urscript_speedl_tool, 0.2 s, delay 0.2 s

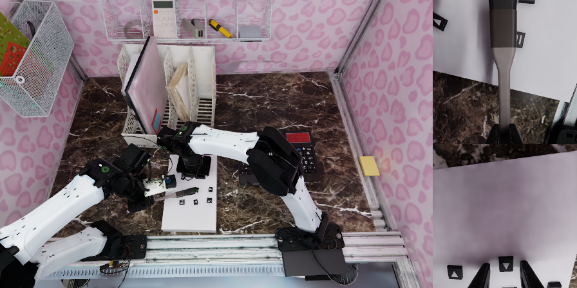R -86 820 348, 0 100 -1, 99 -1 -13, 29. L -217 784 252, 25 97 4, 24 -2 -97, 10. Camera 875, -2 87 50, 100 2 0

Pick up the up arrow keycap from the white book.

speedl(in_tool([-0.001, -0.002, 0.000, 0.00, 0.00, 0.00]), a=5) # right
rq_move(173) # right
speedl(in_tool([0.000, 0.000, 0.000, 0.00, 0.00, 0.00]), a=5) # left
rq_move(255) # left
